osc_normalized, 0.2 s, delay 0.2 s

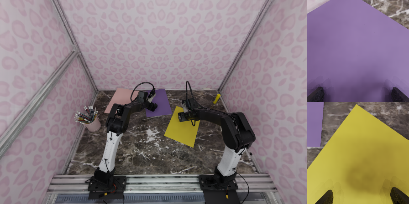R 421 -183 39, 47 10 -88, 21 -98 0, 70. L 569 57 17, 58 -48 -66, -62 -78 2, 87. Camera -114 64 847, 65 -2 -76, -1 -100 1

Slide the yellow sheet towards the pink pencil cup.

[-0.066, -0.030, 0.004, 0.024, -0.102, -0.058, -0.99, 0.008, -0.002, 0.036, 0.002, -0.010, 0.005, -1.00]
